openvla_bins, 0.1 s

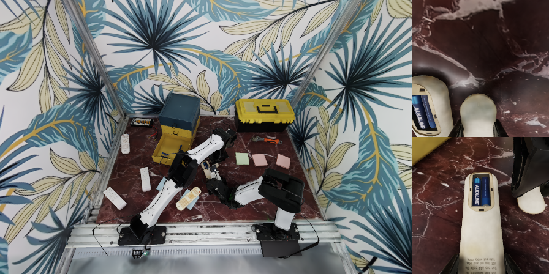R 31 229 939, -31 -24 92, 93 -27 24, 43. L 55 145 980, -10 60 80, 93 -23 29, 28. Camera 901, 5 -60 -80

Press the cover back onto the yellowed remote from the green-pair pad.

128 128 128 128 128 128 0 119 130 126 126 131 126 59
